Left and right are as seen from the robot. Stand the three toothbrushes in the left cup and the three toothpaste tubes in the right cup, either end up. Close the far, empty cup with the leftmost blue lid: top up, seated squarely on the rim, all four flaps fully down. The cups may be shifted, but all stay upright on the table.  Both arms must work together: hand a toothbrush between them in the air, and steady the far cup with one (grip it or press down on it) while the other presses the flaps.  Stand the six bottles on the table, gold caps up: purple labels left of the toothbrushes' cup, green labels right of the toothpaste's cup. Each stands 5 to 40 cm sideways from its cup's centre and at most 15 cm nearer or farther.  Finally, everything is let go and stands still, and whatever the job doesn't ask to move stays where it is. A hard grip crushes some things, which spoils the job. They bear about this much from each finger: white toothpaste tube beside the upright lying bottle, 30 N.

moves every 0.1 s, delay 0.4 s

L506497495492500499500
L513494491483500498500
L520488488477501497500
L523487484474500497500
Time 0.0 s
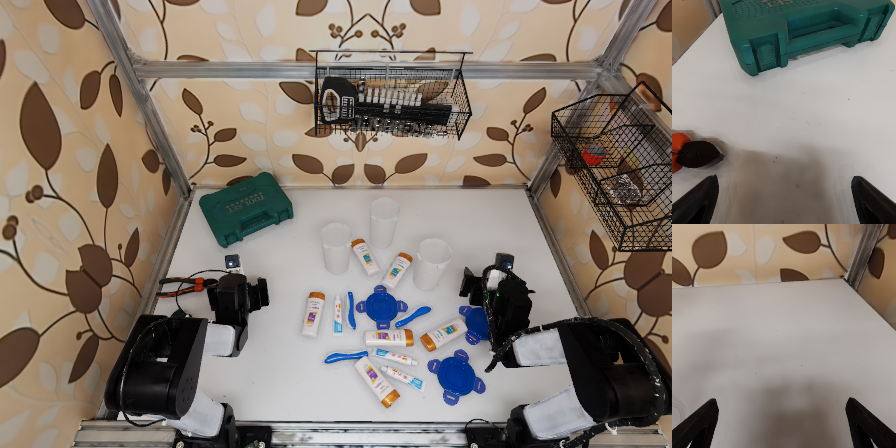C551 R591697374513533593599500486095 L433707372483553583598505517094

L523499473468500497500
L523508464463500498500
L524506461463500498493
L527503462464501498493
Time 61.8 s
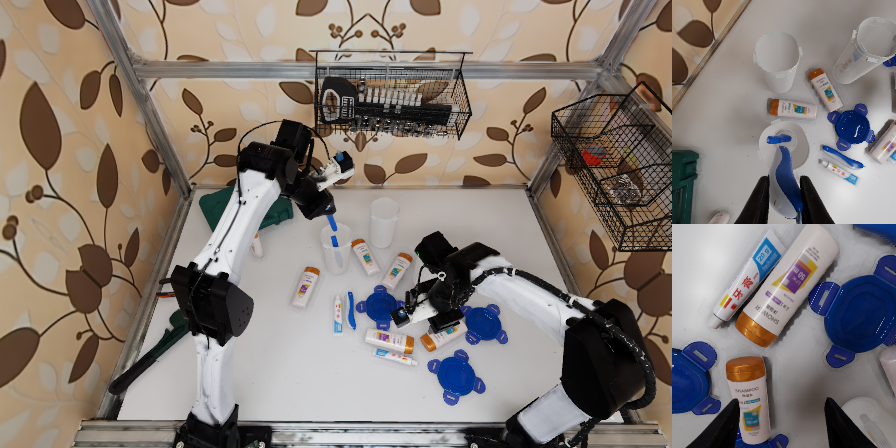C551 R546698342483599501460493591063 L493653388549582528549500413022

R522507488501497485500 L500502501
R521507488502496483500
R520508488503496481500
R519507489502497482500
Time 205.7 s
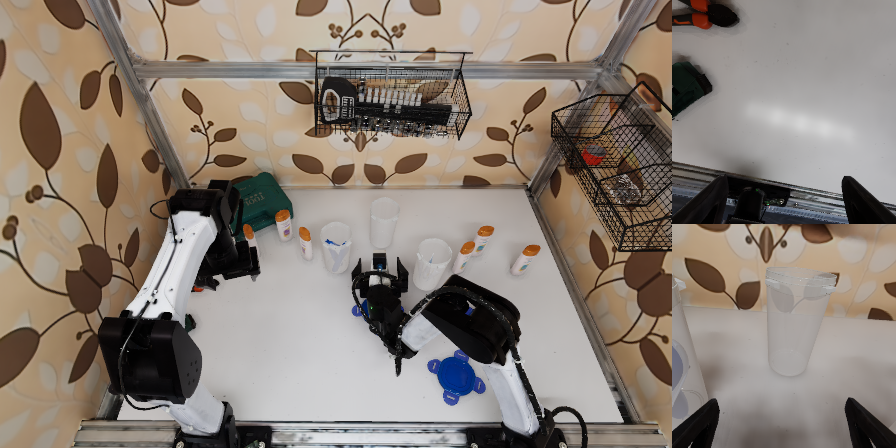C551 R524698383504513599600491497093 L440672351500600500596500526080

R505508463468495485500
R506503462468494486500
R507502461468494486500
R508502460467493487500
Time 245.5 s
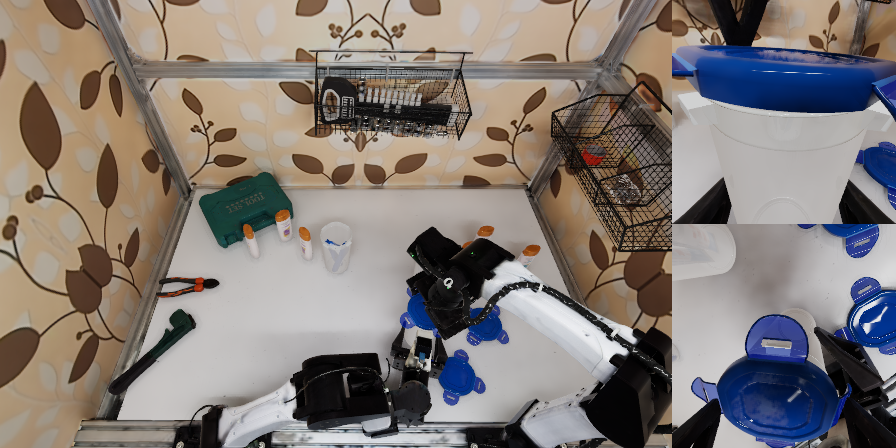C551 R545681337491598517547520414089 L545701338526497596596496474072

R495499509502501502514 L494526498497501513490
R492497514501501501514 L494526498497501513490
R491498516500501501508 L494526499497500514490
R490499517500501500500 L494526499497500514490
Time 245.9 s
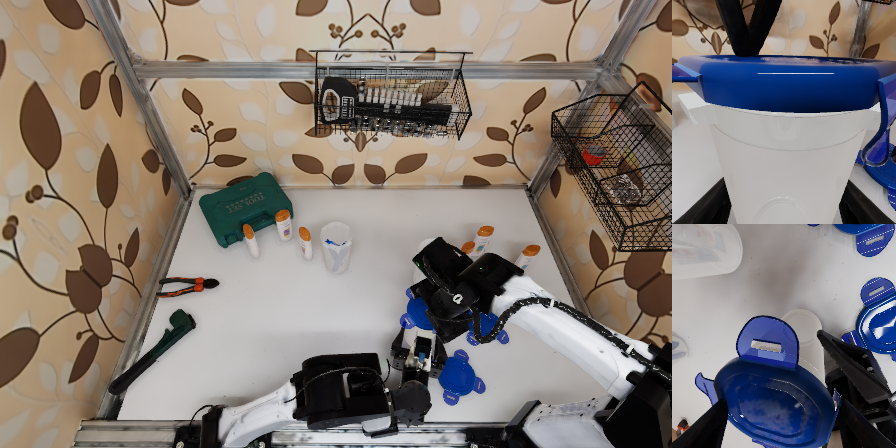C551 R546682336488597523547526415080 L545701338526497597596496474072

R494501511496500498500 L494526499497500514490
R495502509493500497500 L494526499497500514490
R496504507490500496500 L494526499497500514490
R497506504488500495500 L495526499497501514490
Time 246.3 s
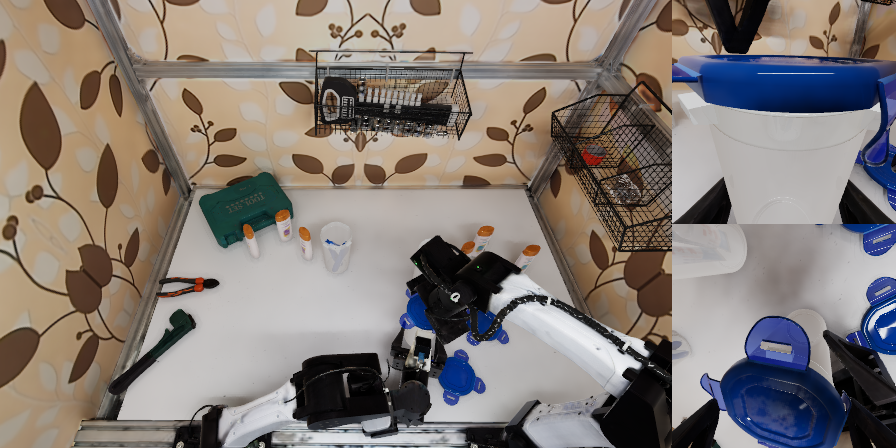C551 R545682338488597523547525415093 L545701338526497596596495474072

R499509503487500495500 L495526498497501515490
R500512501486500494500 L495526498497501515490
R500515500485500494500 L494527498497500516490
R501518498484500492500 L494527498498500517490
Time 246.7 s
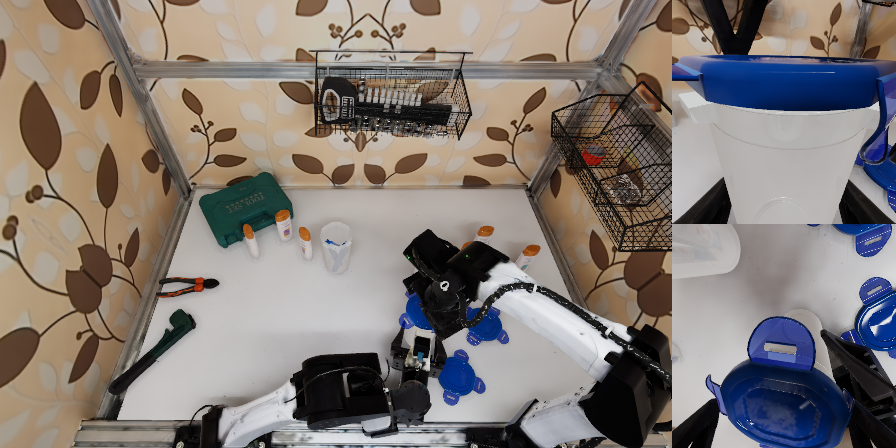C551 R544682338493598516548517414094 L545700338526497597596494474072

R502519497485500493500 L495527498498501517490
R503519496488500495500 L495527498498501517490
R503511495493500498500 L495527498498501517490
R502501494497500501500 L495526498498500516490
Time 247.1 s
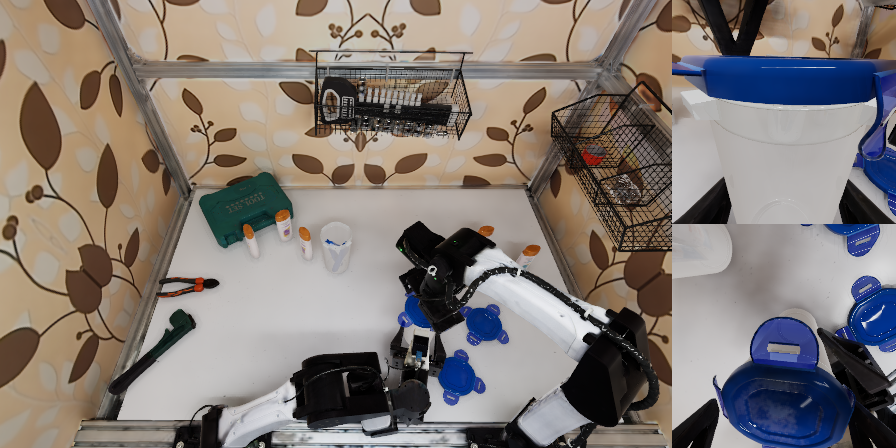C551 R543682339498600508548508413094 L545700339525497597596492475072

R503501493497499501485 L495527498497500516490
R503500493498499502485 L495527498497500516490
R503499493497500501489 L495527498497500516490
R502499494497500501491 L495526498497500515490
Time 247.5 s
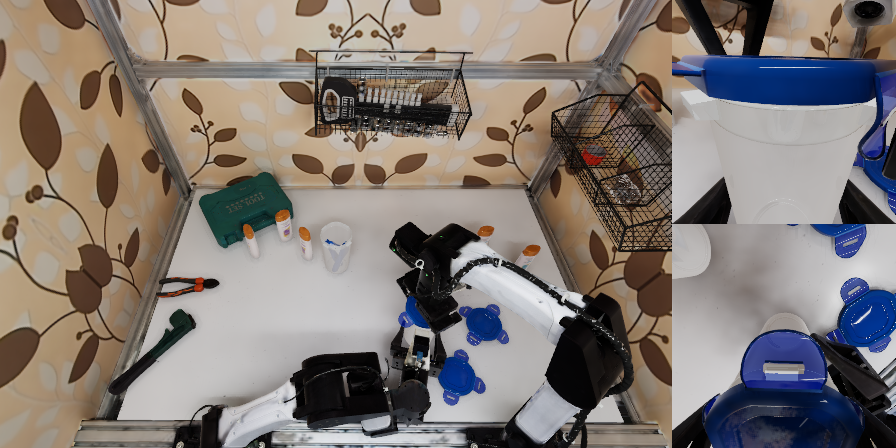C551 R544686339503600500548498412094 L545700339526497597596493474072

R501497495498500502506 L494526499497500515490
R500494496499500502506 L494527499497500515490
R500490496499500502505 L494526499497500515490
R500488497 L494526499497500515490
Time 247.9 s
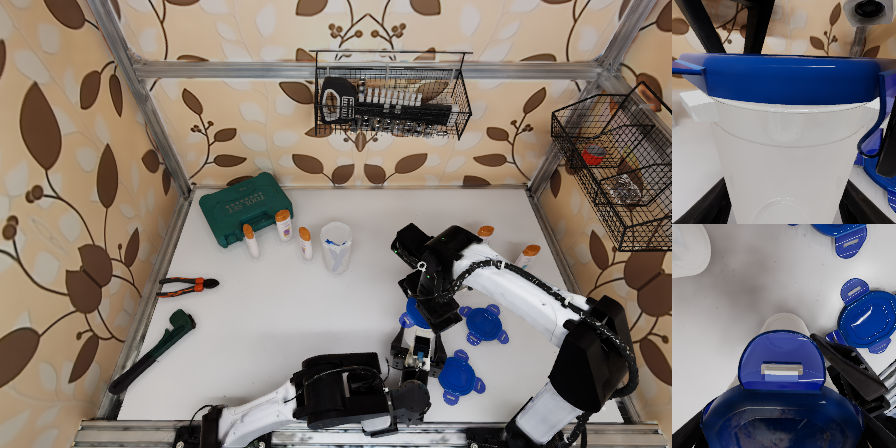C551 R544686339502600501548499412089 L545700338526497597596494474072

R501477498 L494526499497500515490
R501466498 L494526499497500515490
R500471498498478501500 L495526498497500515490
R501484496497456500500 L494526498497500515490
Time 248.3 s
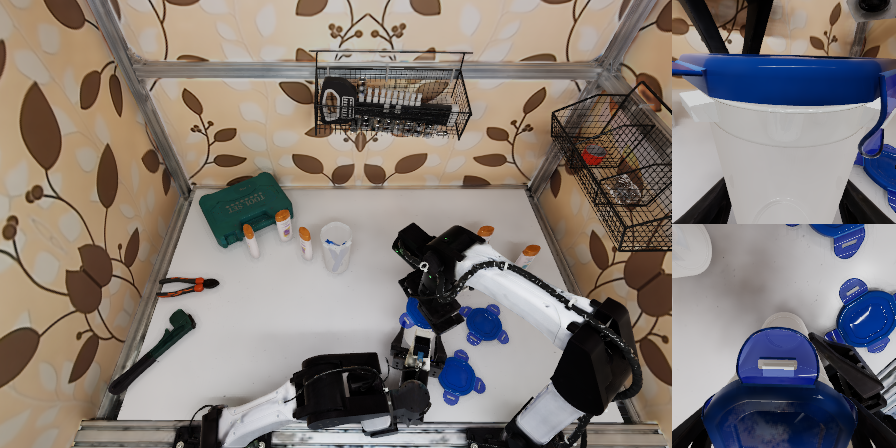C551 R544685338502600501548500412093 L545700338526497597596494474072

R503496494496437498500 L494526499497500515490
R501498496497427498500 L494526499497500515490
R499498498498422499500 L494526499497500515490
R498498500498419500500 L494526499497500515490
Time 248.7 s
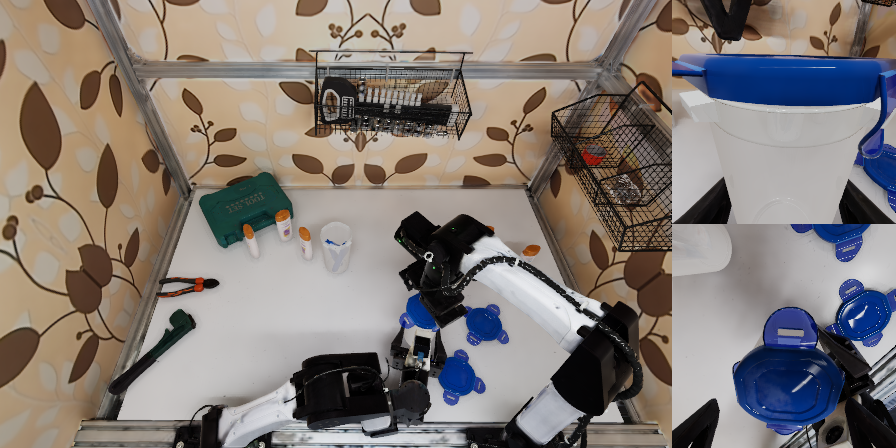C551 R544677339500600503556502417094 L545700338526497597596494474072

R498498501498418500500 L494526499497500515490
R498498501498417500500 L494526499497500515490
R499499502497439506500 L495526498497500515490
R501500504496462510500 L495526498497500515490
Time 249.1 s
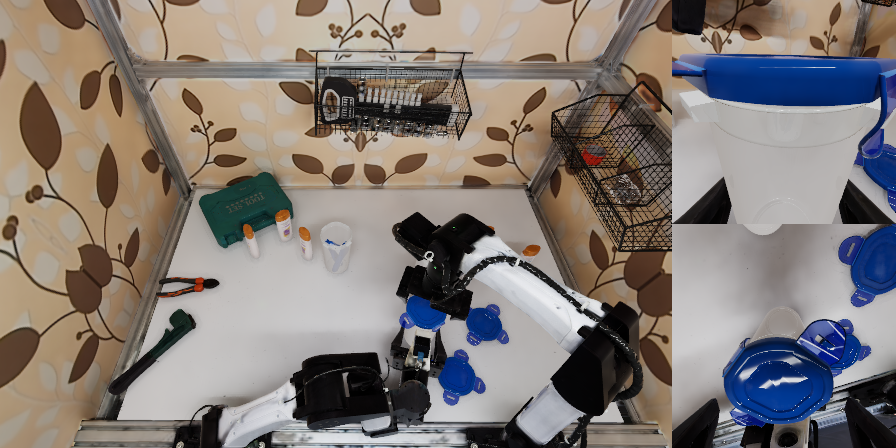C551 R545677338502600501595499468094 L545700338526497597596494474072

R500500504496480510500 L494526499497500515490
R500501503495489512500 L494526499497500515490
R498502502494493515500 L494526499497500515490
R496501501495495513500 L494526499497500515490
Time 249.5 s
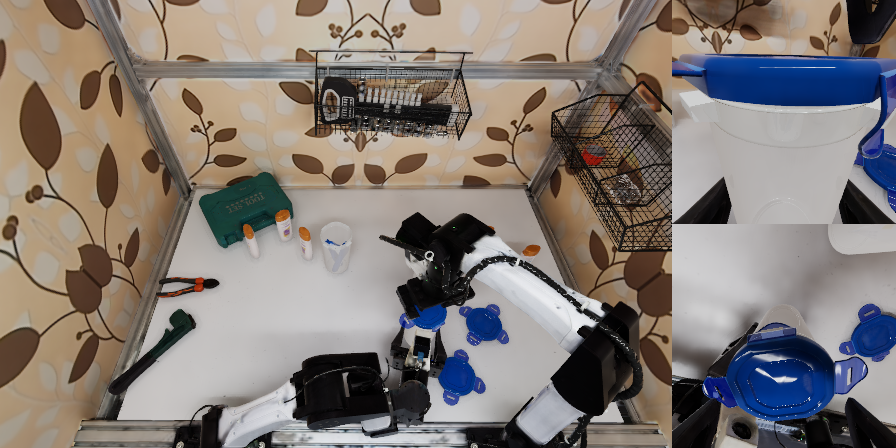C551 R546677339501600499593499536094 L545700338526497597596495474072

R494499501497497510500 L494526499497500515490
R491497500499496508500 L494526499497500515490
R491497499499497507500 L494526499497500515490
R492498500500498506500 L494526498497500515490
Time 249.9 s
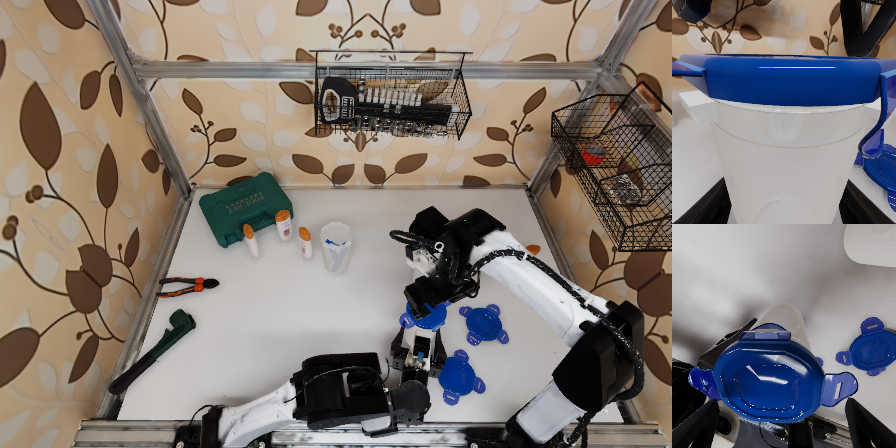C551 R549678340494600494589508545094 L545700338526497597596495474072

R493498500500498505500 L495526498497500515490
R494498500500499504500 L494526499497500515490
R496499500500499503500 L494526499497500515490
R498499501 L494526499497500515490
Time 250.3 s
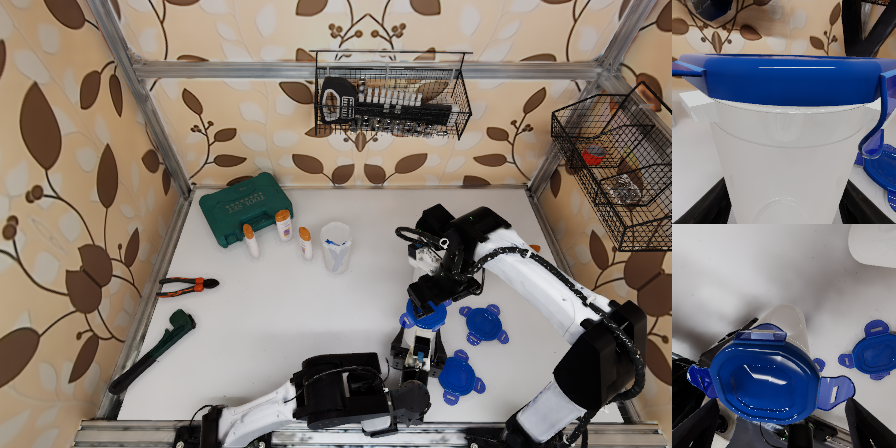C551 R549678340491599492588512546094 L545700338526497597596495474072

L494526499497500515490
L494526499497500515490
L494526499497500515490
L494526499497500515490
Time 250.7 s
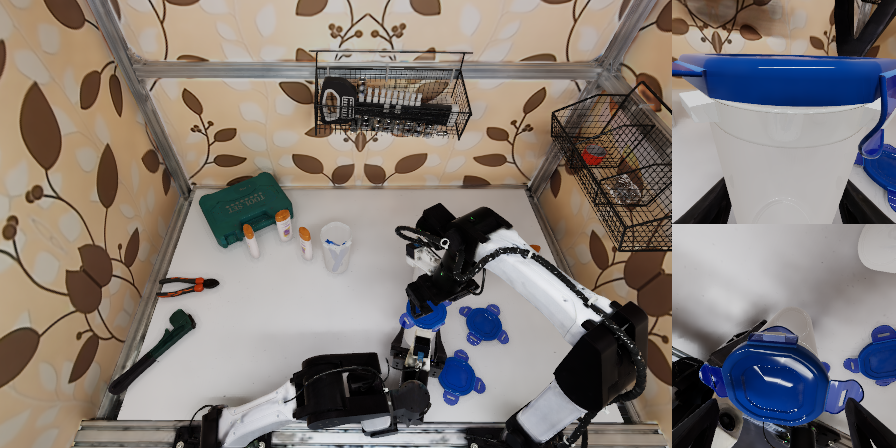C551 R547678340487599492587515547094 L545700338526497597596495474072

R499505502498500504500 L495526499497500515490
R498510503497499508500 L495526499497500515490
R497513502495500510500 L495526498497500515490
R495513500494500511500 L494526499497500515490
R488510495495499508500 L494526499497500515490
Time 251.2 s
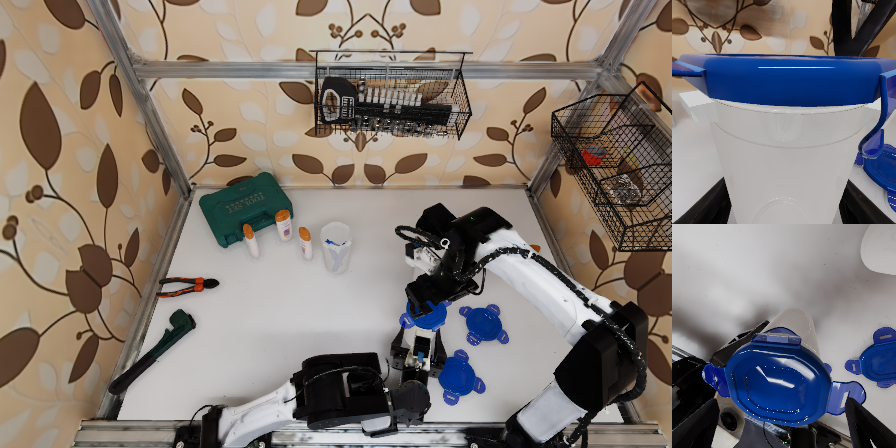C551 R547678340486599492586516548094 L545700338526497597596495474072

R482508490496499506500 L494526499497500515490
R482505490498499502500 L494526499497500515490
R482503490499500500500 L494526499497500514490
R489503495501502496500 L494526499497500515490
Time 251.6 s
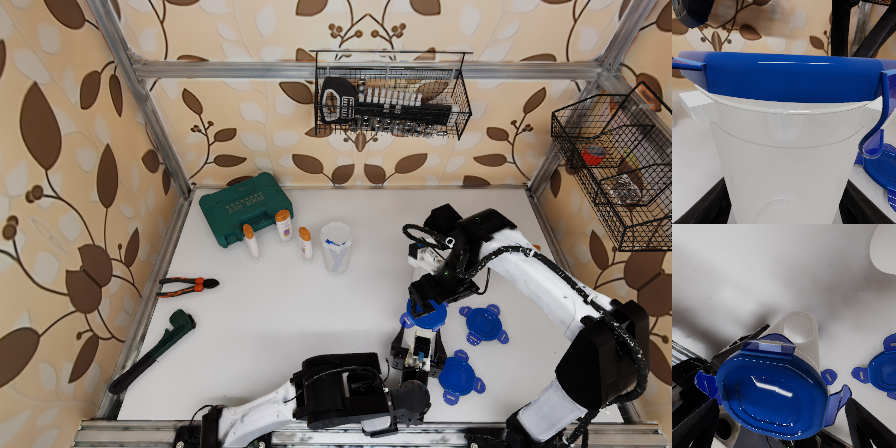C551 R548681341479597489586524546094 L545701338526497596596495474072

R492504496502502493500 L495526499497500515490
R494505496503502491500 L495526498498501516490
R496507497503503490500 L495526499498501516490
R498511497504503486500 L496527498498501517490
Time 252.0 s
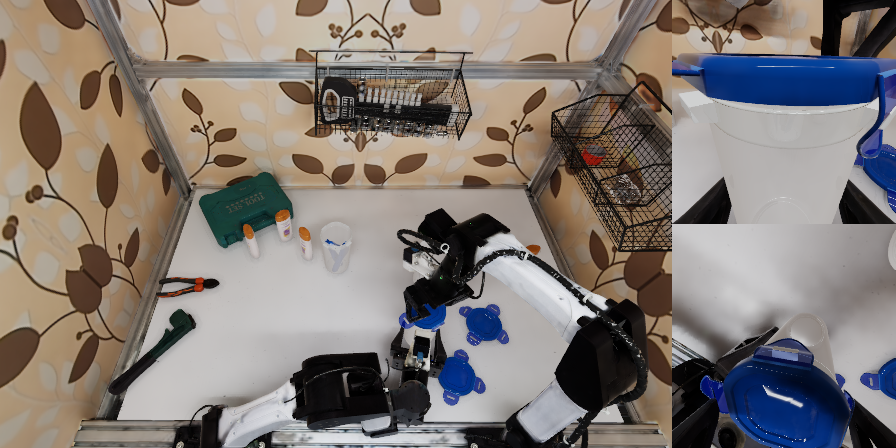C551 R545682339479597489585524547094 L545700338526497597596494474072

R500515497504502483500 L497527499498501518490
R502517497503502483500 L497527498498501518490
R504517498501502486500 L498527498498502519490
R505518498499502488500 L499527499498502519490
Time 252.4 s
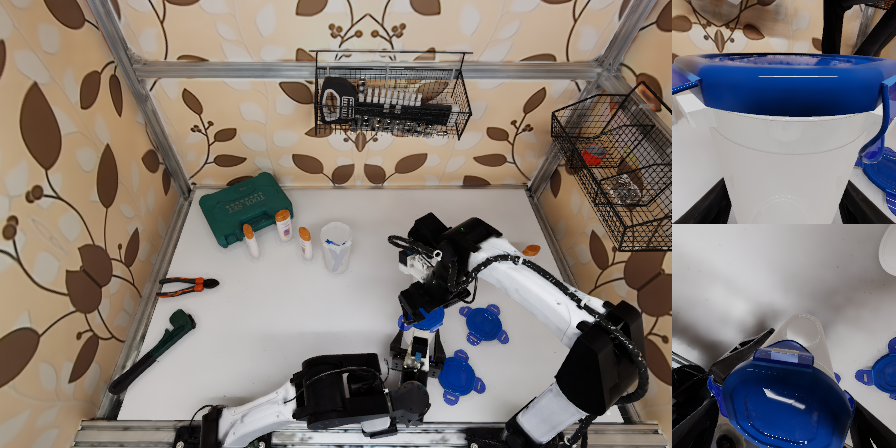C551 R544682339487599494586515548094 L544700338525497597596491475072

R506514500498502492500 L498527499498502519490
R508511503498502495500 L498527499498502518490
R508508504498502497485 L498527499498502518490
R507507504498502497485 L497527499498501517490
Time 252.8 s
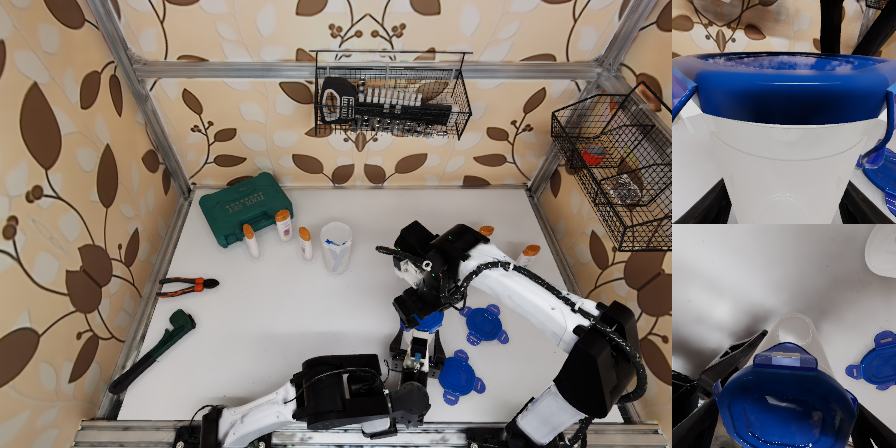C551 R543683338497600499587503550095 L544700338525497597596491475072

R505506503498501497490 L497527499497501517490
R504506502498501497491 L497527499497501517490
R504506502498501497491 L497527499497501517490
R503506502498501497490 L497527499497501516490
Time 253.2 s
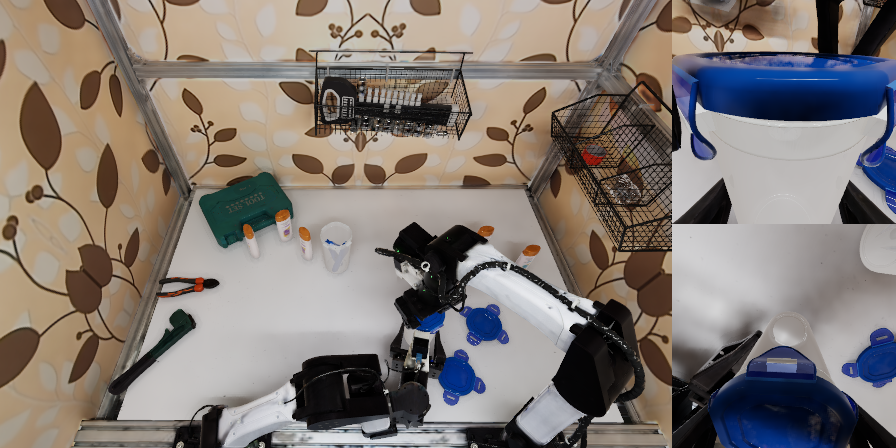C551 R544684338499600499587501549090 L545700338525497597596493474072

R503506502499501497490 L497527499497501516490
R503506502499501497490 L497527499497501516490
R503506501499501497490 L497527499498501516490
R503506501499501497490 L497527498498501516490
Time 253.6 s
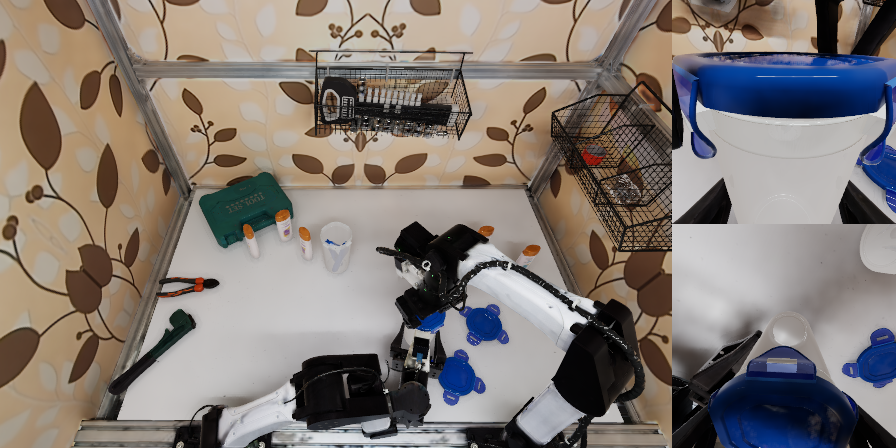C551 R544684338499600499587501549089 L545700338526497597596493474072

R503506501 L497526498498501516490
R502505501 L496526499498501516490
R502503502500501498514 L496522499498501514490
R501500503501501499506 L496518499498501512490
R501496503501501499505 L498510499499501509490
R500490503 L500502499499501506490
R500476502 L500501499499501506490
R500465502 L500499499499501506490
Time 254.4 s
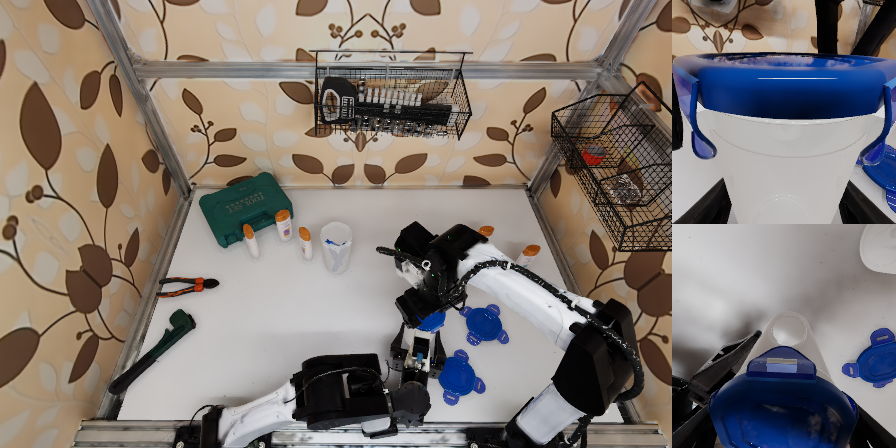C551 R545685339500600499587501549091 L545700338526497597596493474072

R503466498503500501500 L500499499499501506514
R506472492503500502500 L499500499499501505511
R510479487503500502500 L499499500499501504519
R510476487505500503500 L502492500500501500511
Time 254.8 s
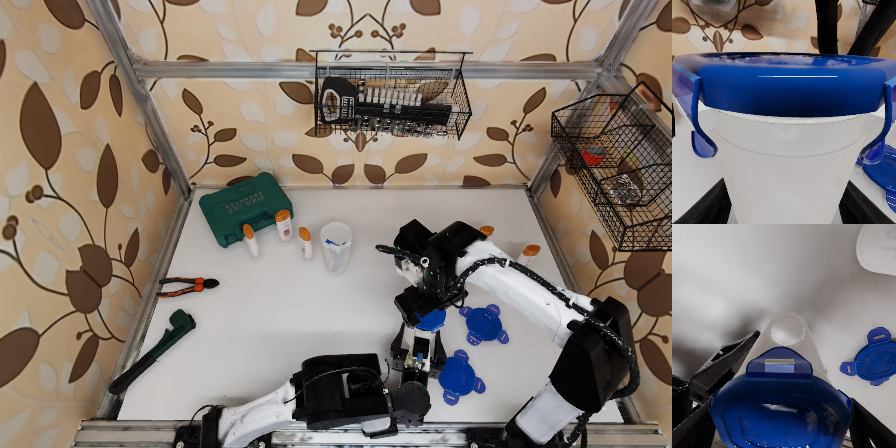C551 R544682339500600499587501548093 L545700338526497597596494474072

R509474488507501505500 L500485491501501498507
R509476487507500505500 L498480482501501497500
R507483490505500503500 L496476478501500496500
R506489493503500502500 L497470476501500494500
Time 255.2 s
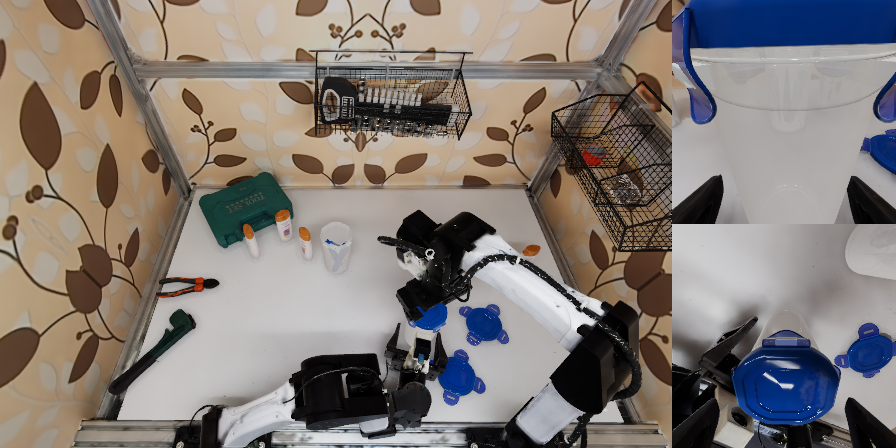C551 R545676339499600501587501548093 L544704338526501597597501474090

R504494495 L497467481501499493500
R503495496 L496471489501498494500
R502495496 L496475492501498495500
R502495496 L497478492500498496500
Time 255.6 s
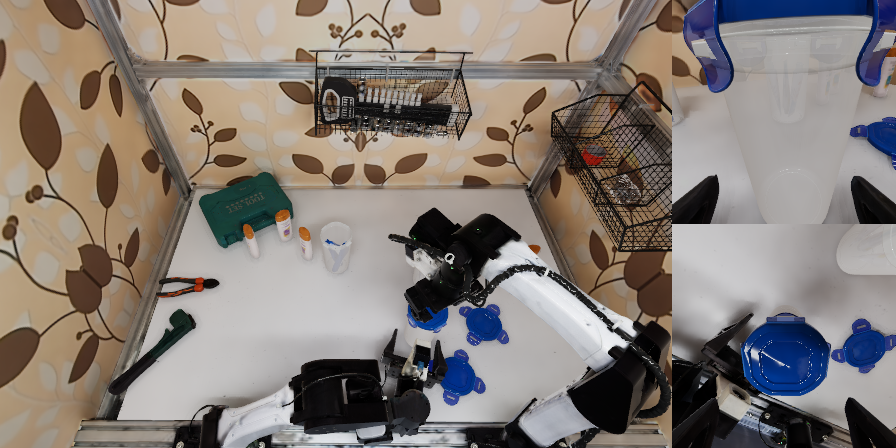C551 R547670337495600506587502548093 L543704333527502596596504472094

R502495497 L497478491500499496500
R501496498 L498476490500499495500
R501498499 L498477491501499495500
L498479491501499495500
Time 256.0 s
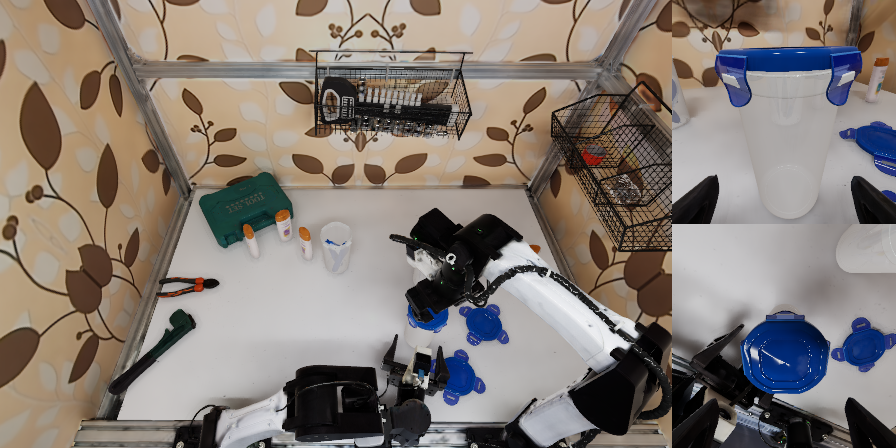C551 R547670336495600506588502548093 L542701329527501596596502473094

L498480493500499495500
L498480496500499495500
L499480498500499495500
L500481499500500495500
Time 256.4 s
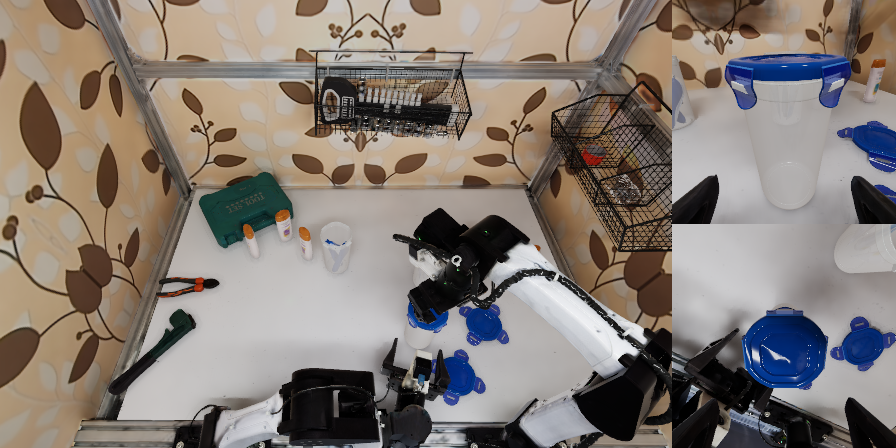C551 R548669336493599508588502548093 L541699326527501596596503473094

L500483499500500495500
L500483499500500495500
L501484499500500495500
L501490499500500497500
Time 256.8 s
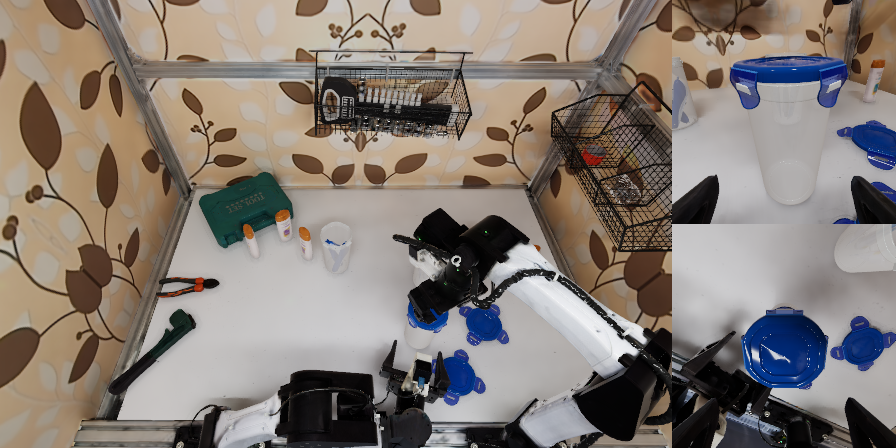C551 R548669336494600508588502548093 L541699325527501596596503473094

L500497499
hold
hold
hold
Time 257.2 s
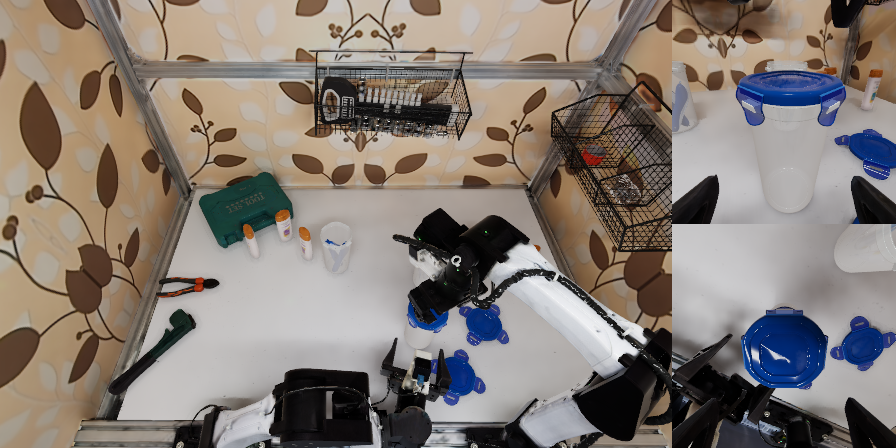C551 R548669336494600508588502548093 L541695325526500596596499474094

hold
hold
hold
hold
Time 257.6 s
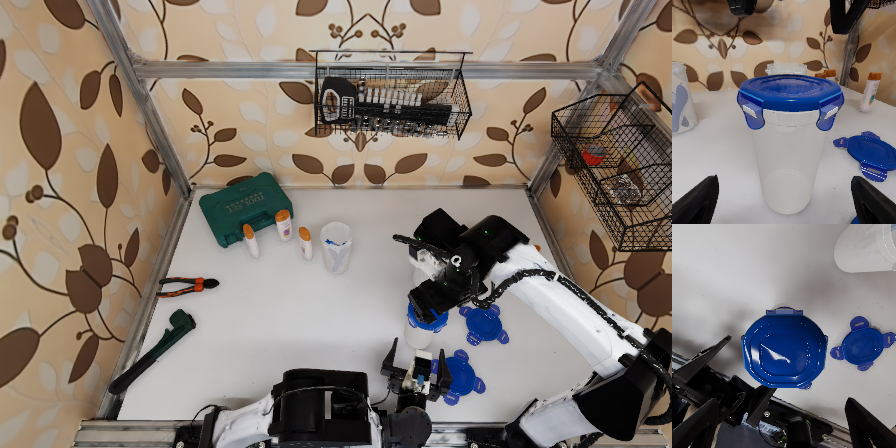C551 R548669336494600508588502548093 L541694325526500596596499474094

hold
hold
hold
hold
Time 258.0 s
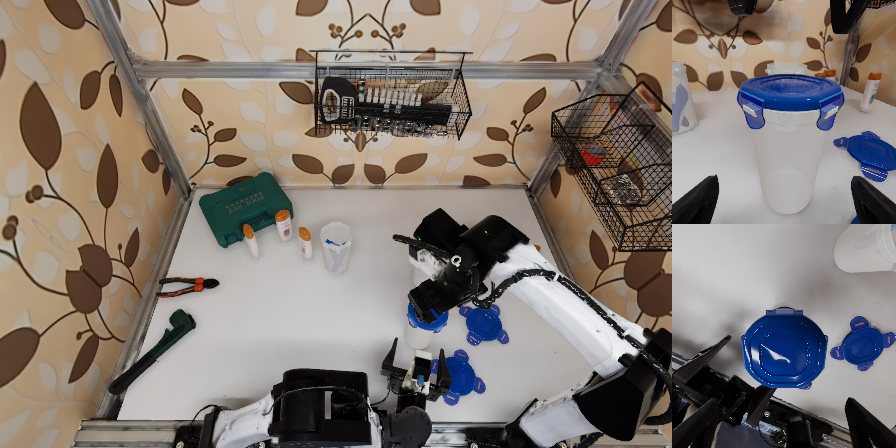C551 R548669336494600508588502548093 L541694325526500596596499474094

hold
hold
hold
hold
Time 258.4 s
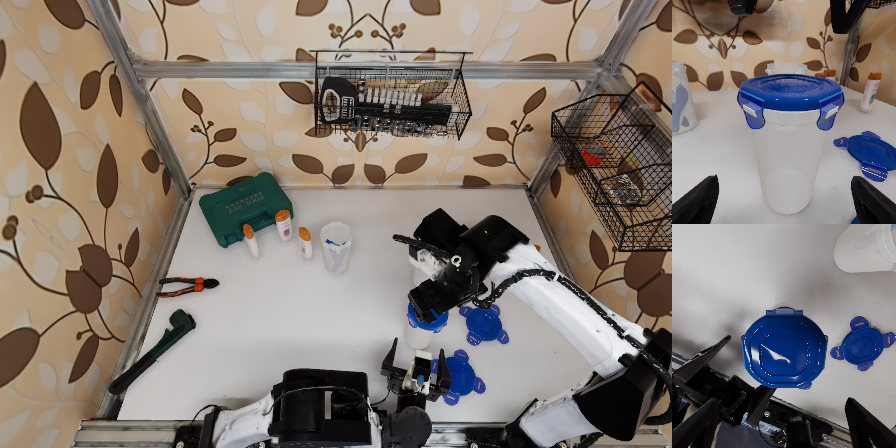C551 R548669336494600508588502548093 L541694325526500596596499474094

done
